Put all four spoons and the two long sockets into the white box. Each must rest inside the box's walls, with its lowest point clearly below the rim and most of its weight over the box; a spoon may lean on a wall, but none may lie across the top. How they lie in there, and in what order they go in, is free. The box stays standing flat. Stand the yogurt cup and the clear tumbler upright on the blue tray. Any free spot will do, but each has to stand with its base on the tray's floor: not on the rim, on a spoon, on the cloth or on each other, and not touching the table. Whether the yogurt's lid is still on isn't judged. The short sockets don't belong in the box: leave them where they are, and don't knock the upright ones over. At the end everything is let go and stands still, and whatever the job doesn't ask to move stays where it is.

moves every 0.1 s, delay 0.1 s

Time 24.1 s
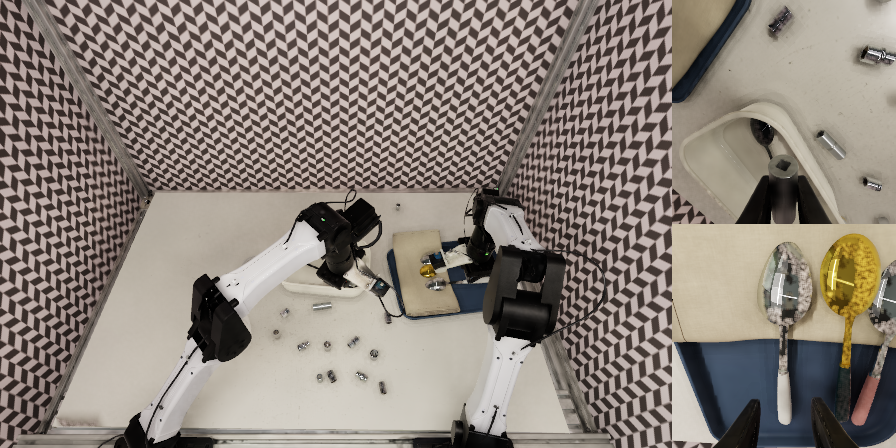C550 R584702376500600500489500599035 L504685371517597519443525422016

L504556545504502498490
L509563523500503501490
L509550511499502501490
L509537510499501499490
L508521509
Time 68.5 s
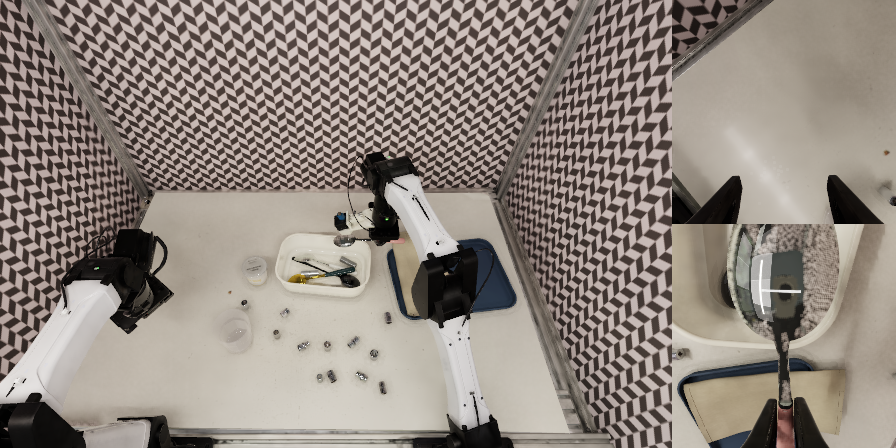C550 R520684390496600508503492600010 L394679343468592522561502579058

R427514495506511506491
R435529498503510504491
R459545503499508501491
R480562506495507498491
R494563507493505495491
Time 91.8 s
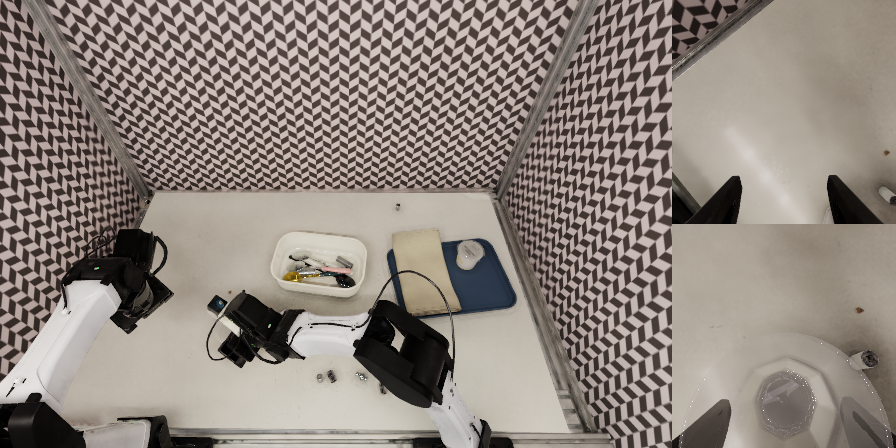C550 R440703340439572532547500588078 L394679343468592522561502579058

R500486500
R498487501
R496488502
R496492502
R498496501
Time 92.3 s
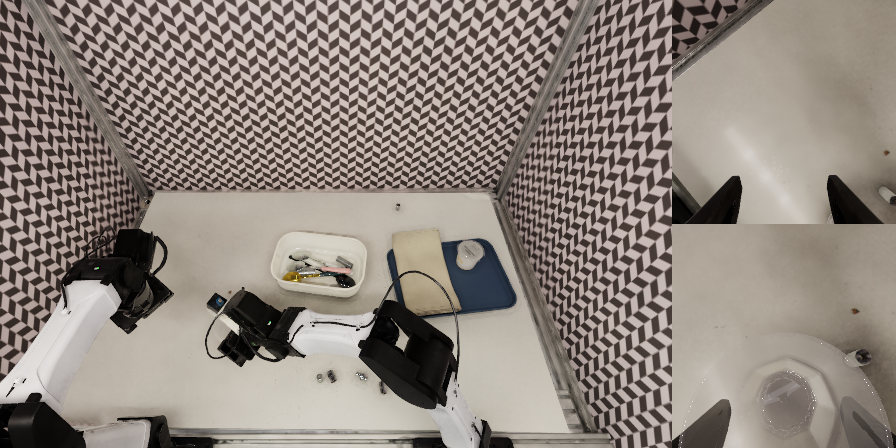C550 R440700340439572532547500588078 L394679343468592522561502579058

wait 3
R499486500
R499472500
R508452503500509501490
R518438505500517500490
R547454509499522499490
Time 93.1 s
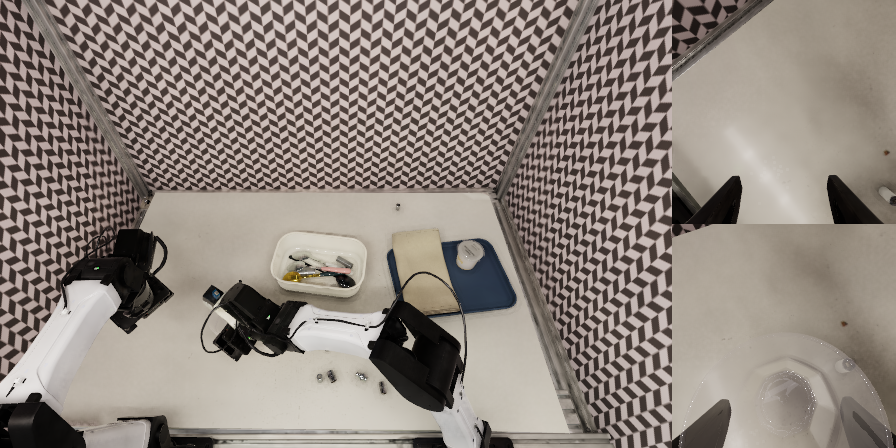C550 R440690341438570535550500587078 L394679343468592522561502579058

R571477513498524497490
R590506517496525494490
R597523522495526492490
R596526524495526493490
R593521522496525495490
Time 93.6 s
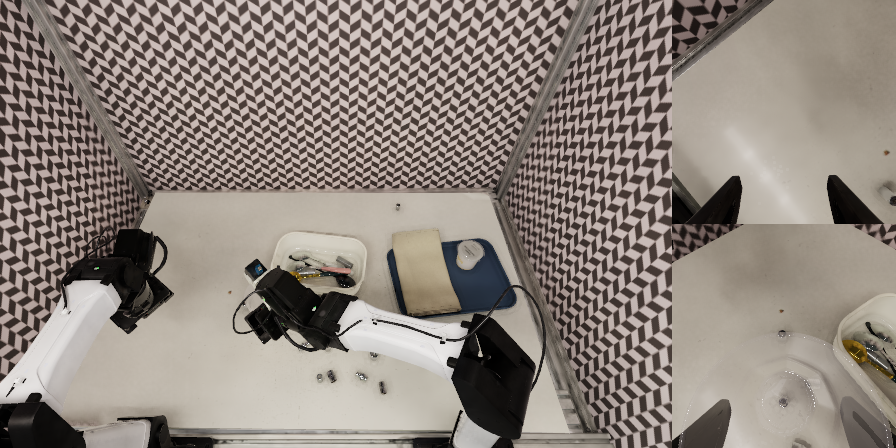C550 R466676345448568551571502570078 L394679343468592522561502579058

R590514520497524497490
R590512519498524497490
R590514518497524496490
R590517517496523496490
R589520515495522495490
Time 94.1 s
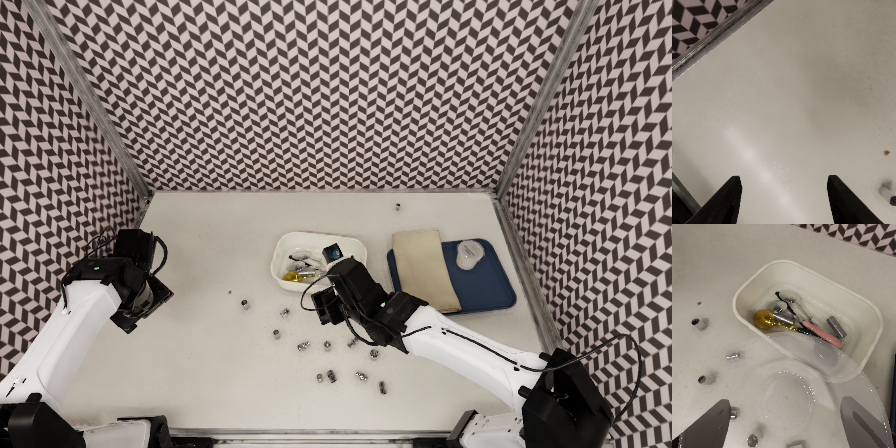C550 R501675353466567566590502544078 L394679343468592522561502579058

R589521513495522496490
R586520511494520496490
R584520510494518497490
R582520510493517497490
R580521509493516498490
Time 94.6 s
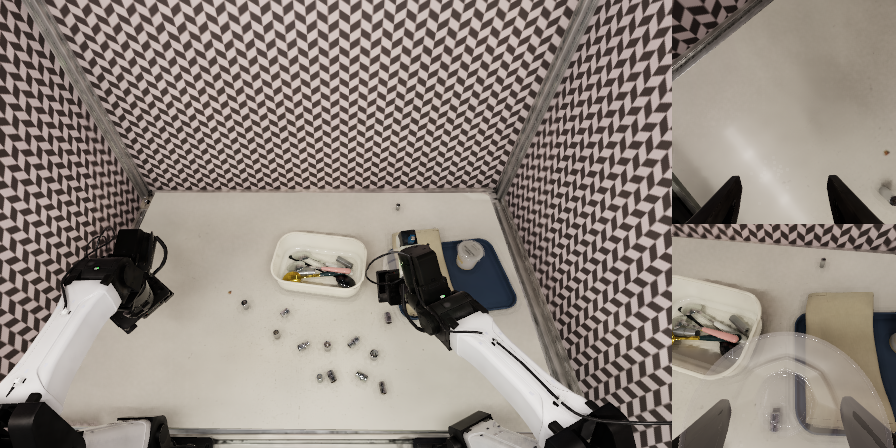C550 R539675361491567574599502510078 L394679343468592522561502579058

R578522508492514498490
R576522509493511499490
R575524511493510500490
R574524515494510500490
R570526519497514501490
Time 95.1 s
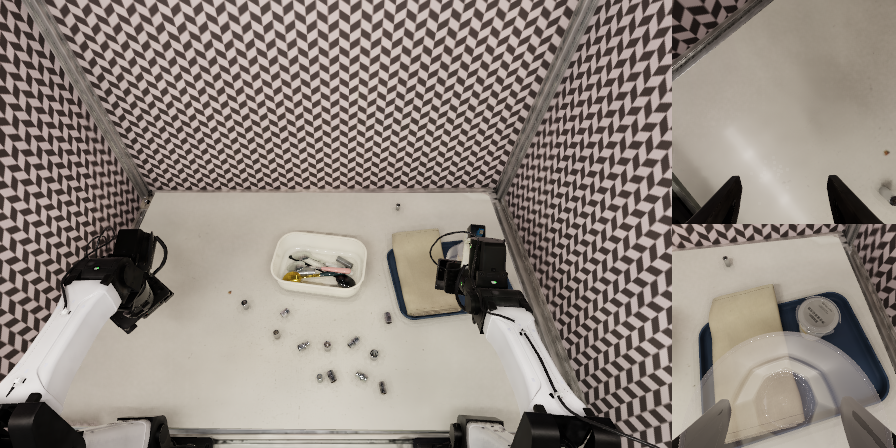C550 R578680365514571569598500480078 L394679343468592522561502579058

R568526522499518501490
R545538518500512501490
R526548513501506501490
R510545507
R503542502
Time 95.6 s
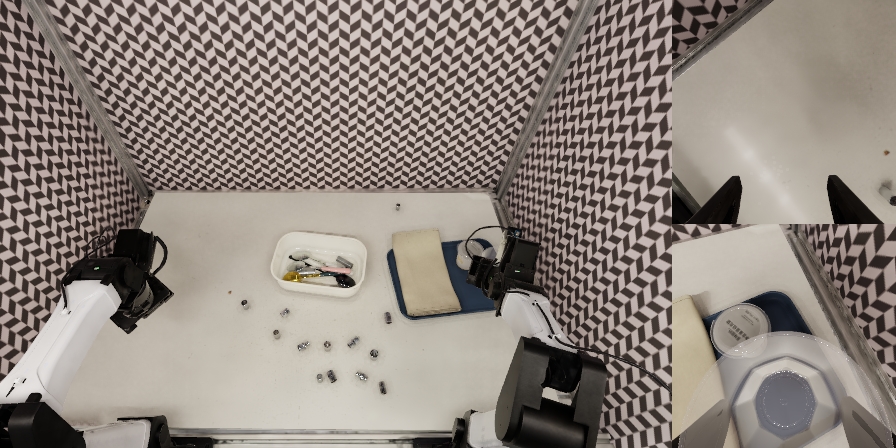C550 R596692370524571566594500466078 L394679343468592522561502579058

R501534501
R501529502
R501530499
R500533497497501502490
R499529495496501502490
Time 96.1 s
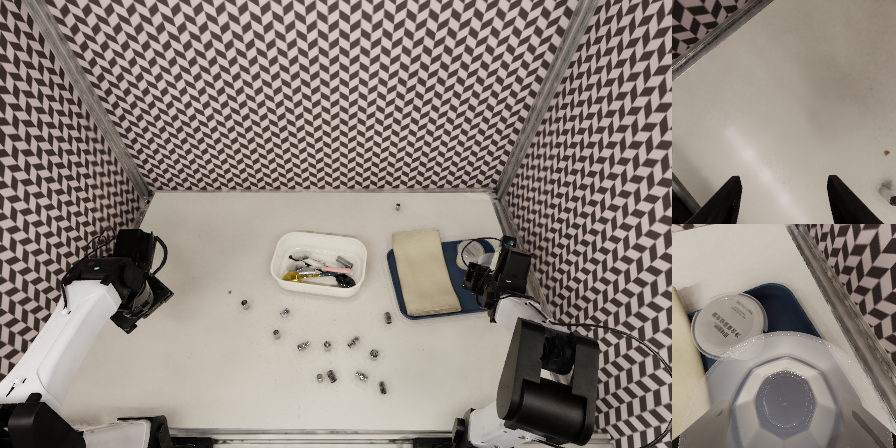C550 R596697371525569568594500466078 L394679343468592522561502579058

R499525495496500502490
R500521494496501502490
R500520493496501502490
R499522492495501503514
R499523492495501503513
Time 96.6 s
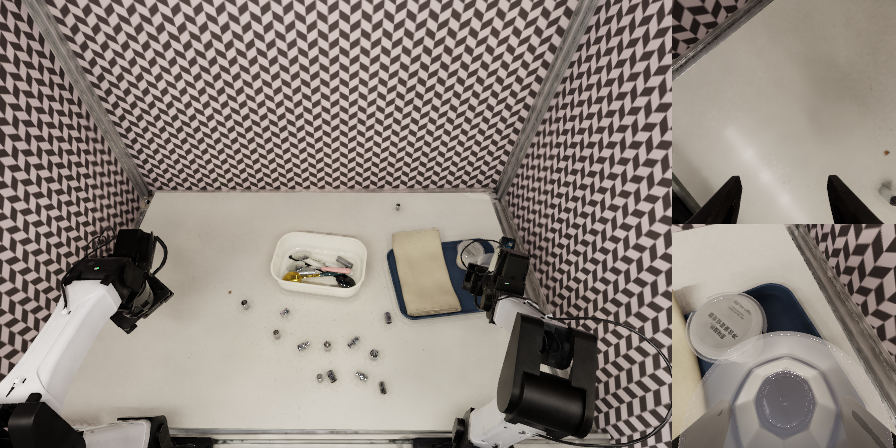C550 R597699372525568569594500466080 L394679343468592522561502579058

R499520492495501503510
R498515493496500502500
R499507496
R500503498
R500502499
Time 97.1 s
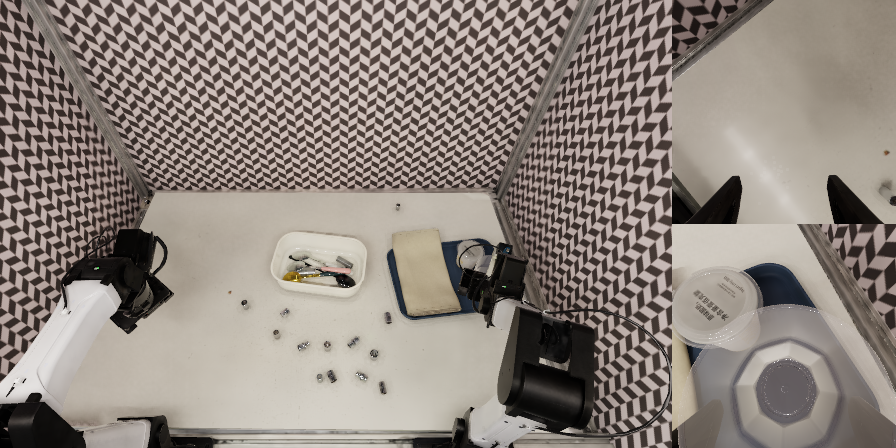C550 R596703370524571566594501465090 L394679343468592522561502579058

R500502499
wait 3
R496490489
R493479479
R488462466
R486447460
R489451469
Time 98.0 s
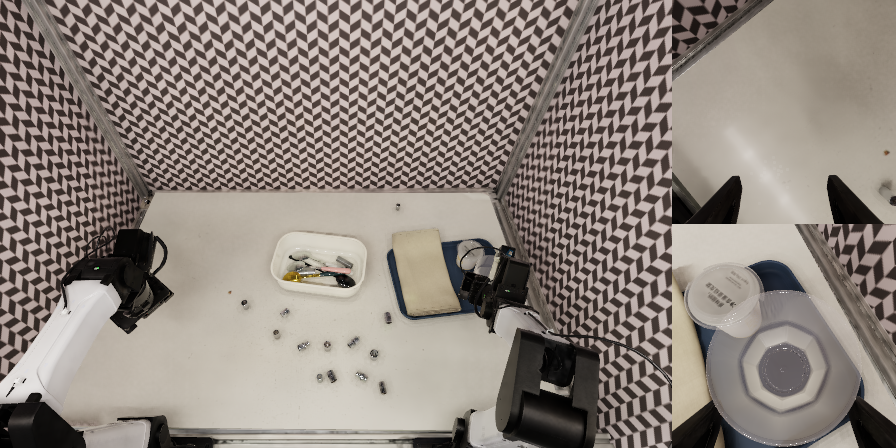C550 R594693363525569568594501465090 L394679343468592522561502579058

R492464477496500501500
R495485487494500502500
R497492493495500502500
R498494495
R499491499
